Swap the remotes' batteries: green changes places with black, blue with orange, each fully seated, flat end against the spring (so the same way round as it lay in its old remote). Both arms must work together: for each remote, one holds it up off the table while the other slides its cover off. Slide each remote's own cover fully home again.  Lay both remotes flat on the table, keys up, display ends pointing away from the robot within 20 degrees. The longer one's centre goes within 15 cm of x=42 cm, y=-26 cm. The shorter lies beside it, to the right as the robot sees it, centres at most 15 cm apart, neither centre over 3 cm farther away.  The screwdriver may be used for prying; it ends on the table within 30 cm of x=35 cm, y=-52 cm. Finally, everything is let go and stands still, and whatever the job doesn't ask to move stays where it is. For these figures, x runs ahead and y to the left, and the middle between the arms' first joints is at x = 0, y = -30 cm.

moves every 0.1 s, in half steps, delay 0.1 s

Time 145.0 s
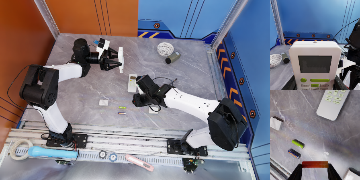C560 R505692338464590526591528530042 L486648376600500493493496400054

R515538457459540459500
R515538455459540459500
R515538451461538457500
R519540449461538457500
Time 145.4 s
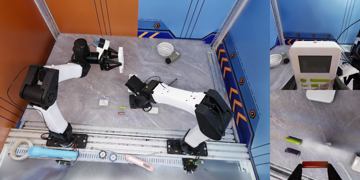C560 R503695334479596516597519513042 L486648376600500493493496400054

R521544456467532462500
R526544464474524468500
R526540470480518475500
R520534475485512479500
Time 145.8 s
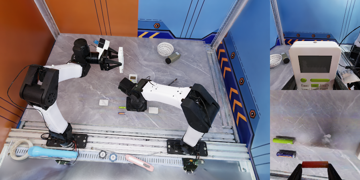C560 R502700330491599505600509498042 L486648376600500493493496400054

R514530477487508481500
R515526479489504483500
R515526481489504485500
R513526483491502487500
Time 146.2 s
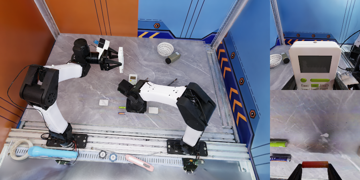C560 R503703329494600503600506494042 L486648376600500493493496400054

R513532483491502487500
R515532483491500487500
R517528481491500487500
R521526479491500485500
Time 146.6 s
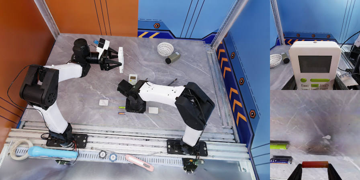C560 R502704330494600504600507493042 L486648376600500493493496400054

R523526478489500485500
R522526476489500485500
R522526476489500485500
R523522478491502485500
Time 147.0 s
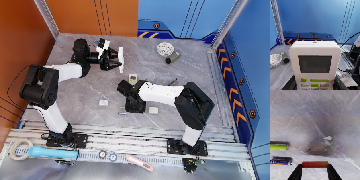C560 R502705330495600502600505494042 L486648376600500493493496400054

R519512483493500488500
R513504489495502492500
R508500495
R504500500
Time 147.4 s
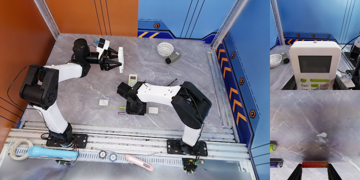C560 R504707327500600499600500493042 L486648376600500493493496400054

hold
hold
hold
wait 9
R498500502502500500514
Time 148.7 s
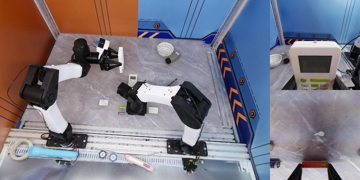C560 R505707327501600499600499493042 L486648376600500493493496400054

R498500502502500502514
R498500502500500502508
hold
hold
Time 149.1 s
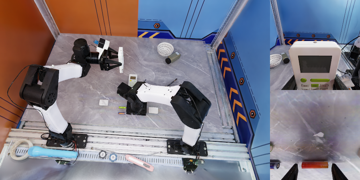C560 R505707327501600499600499493055 L486648376600500493493496400054

hold
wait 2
R500468506507492508500
R503436514513486513500
R508430524521478521500
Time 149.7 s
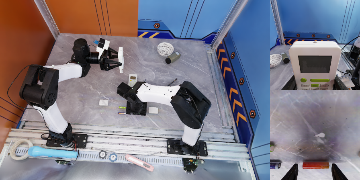C560 R504706328500600500600500494055 L486648376600500493493496400054

R512436531530472524500
R518462535532470524500
R518480535534466524500
R511482539536466526500
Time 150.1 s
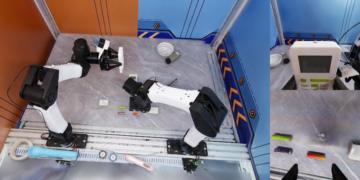C560 R507698332486598512599513507055 L486648376600500493493496400054

R501474546538464529500
R493468549540462533500
R489468549540462535500
R487466547540460535500
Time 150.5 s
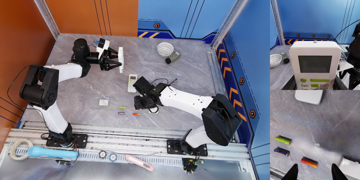C560 R511696337471593524594523524055 L486648376600500493493496400054

R481462545543460537500
R475456548543458537500
R473454546545458539500
R469448548545458539500
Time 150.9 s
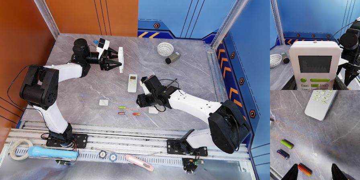C560 R512694343457585531587530539055 L486648376600500493493496400054

R469446546547456539500
R465438546549456541500
R463436545549456541500
R461438543549456539500
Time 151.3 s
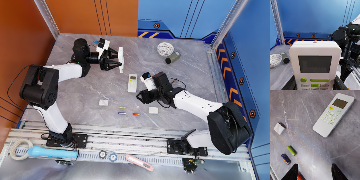C560 R510690351438569537573535559055 L486648376600500493493496400054

R461442541547456539500
R461440541547456539500
R461438539547456539500
R460432537549456539500
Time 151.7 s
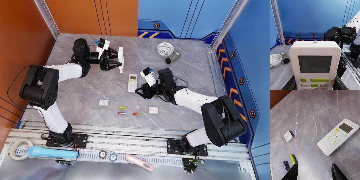C560 R508687357425556535560535572055 L486648376600500493493496400054

R461422539553456541500
R459410545555458540500
R459402547557458542500
R457398543557458540500
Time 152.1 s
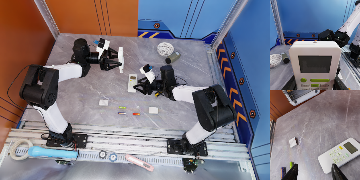C560 R504683364412538529542531585055 L486648376600500493493496400054

R457398539557458540500
R452394535555458538500
R452392533553460539500
R459408519542468531500
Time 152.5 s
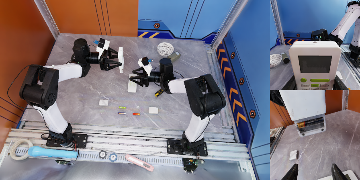C560 R497674372403518519523519596055 L486648376600500493493496400054

R468430504532476522500
R476450494521484515500
R478460494517488511500
R478470496515490509500
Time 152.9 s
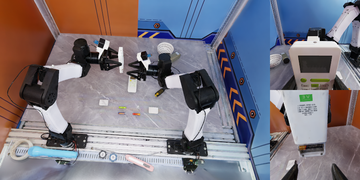C560 R493666375401506512513509599055 L486648376600500493493496400054

R478474499513490507500
R480476499513492507500
R484476499510494505500
R490480497508494505500
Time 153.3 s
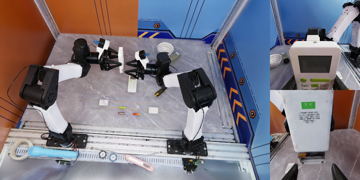C560 R490664376401504510510506599055 L486648376600500493493496400054

R494482496508496505500
R496484496508496503500
R496484496508496503500
R496486496508496503500
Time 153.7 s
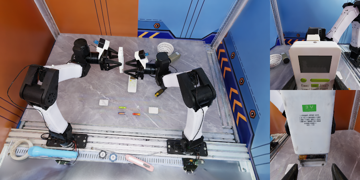C560 R489664376400503509509506599055 L486648376600500493493496400054

R496486496508496503500
R496490496506498502500
R498496498
hold
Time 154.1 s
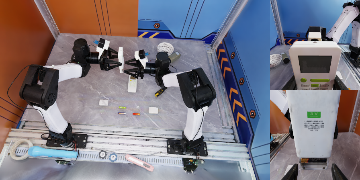C560 R489662375400502508508503600055 L486648376600500493493496400054

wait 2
R494496500
R490496499498500500500
R490496499
R494498498
hold
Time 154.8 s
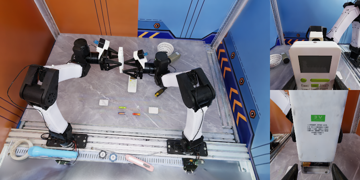C560 R487661374400501506506502600055 L486648376600500493493496400054

hold
hold
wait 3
R500500504498500500495
R500500502500500500495
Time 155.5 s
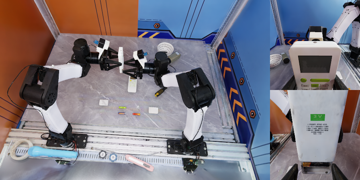C560 R487662375400501506506503600054 L486648376600500493493496400054

R500498502500500500494
R500502500500500500494
R500502500500500500495
hold
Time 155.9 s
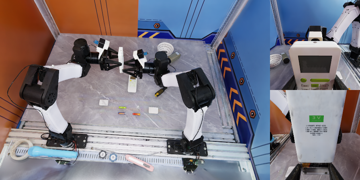C560 R487661375400501506506503600045 L486648376600500493493496400054

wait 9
R498504502
R494504502500502500500
R494504502
R496502500
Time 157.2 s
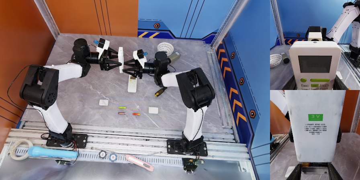C560 R487662375400502507507503600044 L486648376600500493493496400054

hold
hold
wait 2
R498502500500502500495
R496502500500502500495
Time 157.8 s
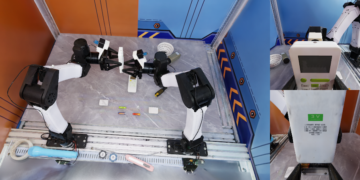C560 R487662375400501507507503600044 L486648376600500493493496400054

R496502500500502500494
R498502500500502500495
R498502500500502500495
R498502500500502500507
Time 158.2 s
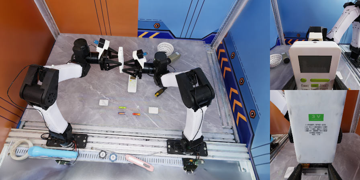C560 R487662375400501507507503600042 L486648376600500494494496400054

hold
hold
hold
hold
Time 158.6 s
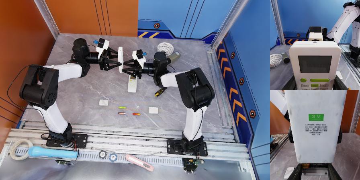C560 R486662375400501508508503600042 L486648376600500493494496400054

hold
R502502504
R503502510
R503502510
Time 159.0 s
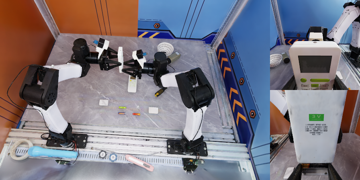C560 R486662375400501508508503600042 L486648376600500494494496400054

R503502508
R503502508498494500500
R505500508498488500500
R507500508498482498500
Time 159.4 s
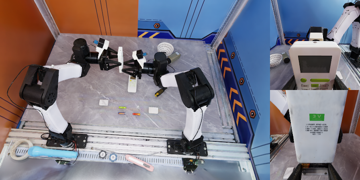C560 R486662375400501507507502600042 L486648376600500494494496400054

R506500506498478498500
R506500500498476498500 L502498498
R508500499498474498500 L502498496
R508500497496480498500 L502498494
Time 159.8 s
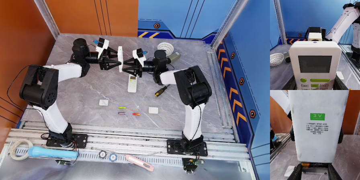C560 R486662376400500500500501600042 L485648377600500496496496400054

R506500498496486498500 L502498494
R508498495494492498500 L502498494
R512498493494494498500 L502498496
R515498491496494498500
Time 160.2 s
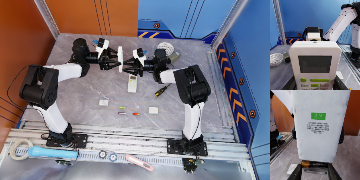C560 R487662376400500494494501600042 L485648377600500495495496400054

R519498489496494498500
R523500488496496498500
R527498490496496498500
R532494492 L500498504
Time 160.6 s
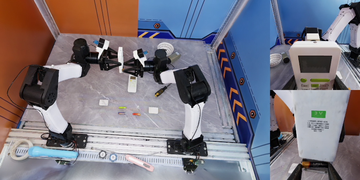C560 R487663375400500493493502600042 L486648376600500493493496400054

R528488492 L498498506
R524486492 L499498508
R517482491 L497498508
R513480489 L497498508
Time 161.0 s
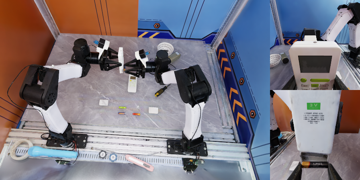C560 R489664375400501494494503600042 L486648375600500492492496400054

R513480489 L496498506
R513480489 L498498506
R511482491 L498498504
R508488493
R504496496
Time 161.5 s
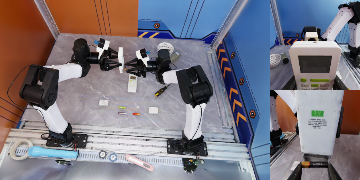C560 R491662374400500493493502600042 L486648375600500492492496400054

hold
R500504500
hold
hold
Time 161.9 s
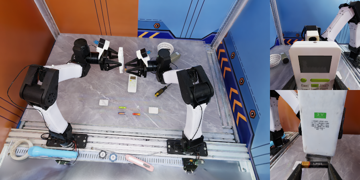C560 R491662374400501491491503600042 L486648376600500493493496400054

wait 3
R512516495493514492500
R525532486487526487500
R533544482483538481500
R535546488482542477500
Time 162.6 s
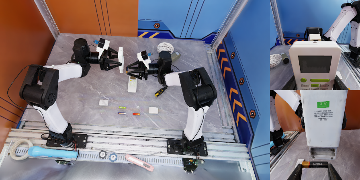C560 R494665370400505500501511599042 L486648376600500493493496400054

R532550492480542475500
R532554494478542471500
R529556490476540470500
R527554484474538470500
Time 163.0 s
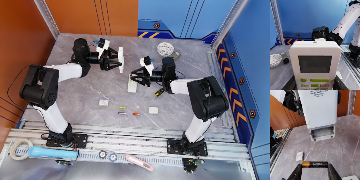C560 R499671367403517517520520596042 L486648376600500493493496400054

R523552480472536468500
R518552475470534468500
R518550473468532466500
R520552471466534466500
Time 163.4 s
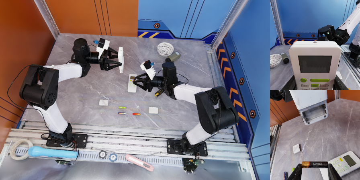C560 R503676363411534530541528587042 L486648376600500493493496400054

R522552470464534466500
R522554468464534466500
R520552469462534467500
R520550469464534466500
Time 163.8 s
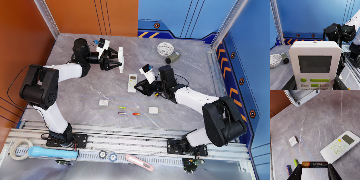C560 R506682357425555536560534572042 L486648376600500493493496400054

R516544471464534466500
R514532477466534468500
R509520483470534470500
R505514486472536470500
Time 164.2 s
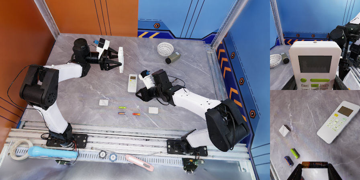C560 R509690350442574533576535555042 L486648376600500493493496400054

R501516484472536470500
R501522482470536468500
R501528482466536468500
R501530478466536466500
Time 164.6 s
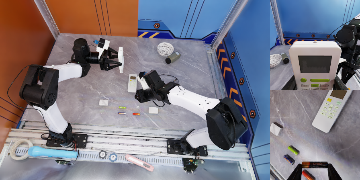C560 R508691346456585530586531540042 L486648376600500493493496400054

R499526478466536466500
R496526476468536466500
R496526474466536466500
R498528470466536466500
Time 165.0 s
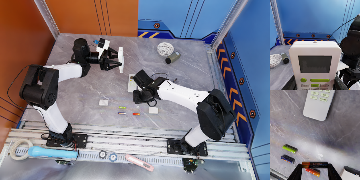C560 R506695342476595519596521518042 L486648376600500493493496400054

R500530468466534464500
R500532466466534464500
R502536472472526470500
R506538478480520477500
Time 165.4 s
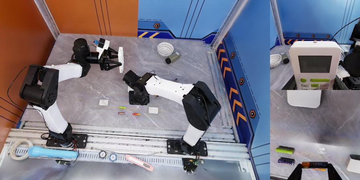C560 R504698339490599508599510502042 L486648376600500493493496400054

R509536483485514481500
R503530490489508487500
R499528492491504489500
R498520494495502490500
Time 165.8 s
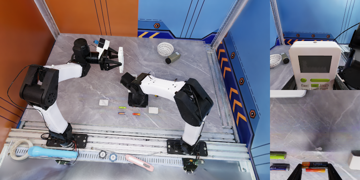C560 R506702337497600501600504493042 L486648376600500493493496400054

R496520494495500492500
R496522496495498492500
R496528498498498494500
R496526498498498494500
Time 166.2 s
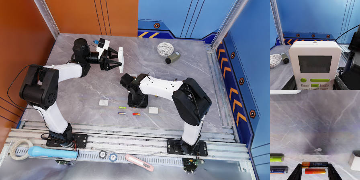C560 R506704336498600500600502492042 L486648376600500493493496400054

R496522498498498494500
R500522494498496494500
R502520494495496492500
R502520494495496492500
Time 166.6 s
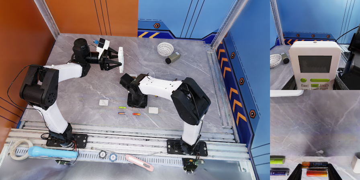C560 R505704337497600501600503491042 L486648376600500493493496400054

R501520492495496492500
R502514494498496494500
R500506498
hold
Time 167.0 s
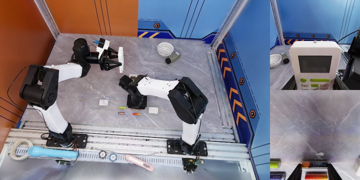C560 R505707336499600499600501492042 L486648376600500493493496400054

hold
hold
hold
R500500500500500498514
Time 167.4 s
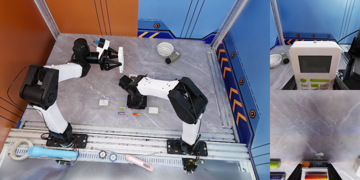C560 R505707336500600499600500493042 L486648376600500493493496400054

R500500500500500498513
R500498500500500500508
R498496500
R498494500
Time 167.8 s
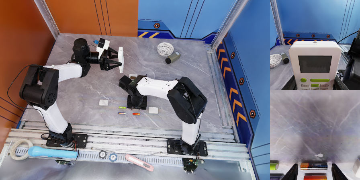C560 R505708336501600499600499493055 L486648376600500493493496400054

R498494500
R498494500
R498494500
R488464501
R480432501
R452442501
R444468496
R447498490496504496500
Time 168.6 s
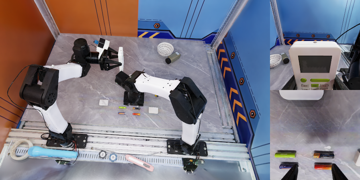C560 R499699338498600502600502495055 L486648376600500493493496400054

R473520488493506492500
R481522493493508492500
R480516495496506494500
R472512500498506498500
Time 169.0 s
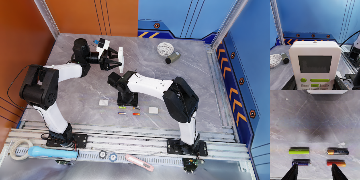C560 R493699337499600500600501495055 L486648376600500493493496400054

R474514498
R482514497496506496500
R484514499496506496500
R486514499
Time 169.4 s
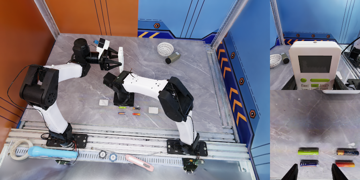C560 R488700337499600500600501495055 L486648376600500493493496400054

R488514495
R486514495
R490512497
R496512496
